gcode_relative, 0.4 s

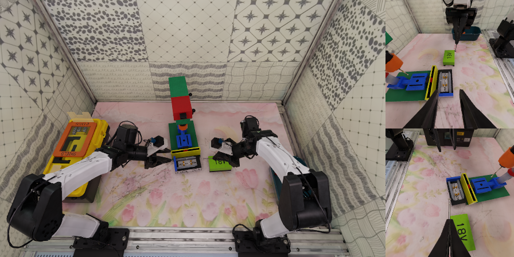R 279 -135 156, 6 74 -67, 100 -3 5, 2. L 277 63 170, 18 -87 -46, -98 -16 -7, 38. Camera -120 -50 883, 60 2 -80, 2 -100 0

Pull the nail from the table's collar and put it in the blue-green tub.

T1 G91 G1 X6.6 Y-57.6 Z-3.0 A-7.2 B1.1 C-4.0 S0.0
T2 G91 G1 X15.2 Y54.6 Z11.9 A3.6 B4.6 C9.2 S50.0
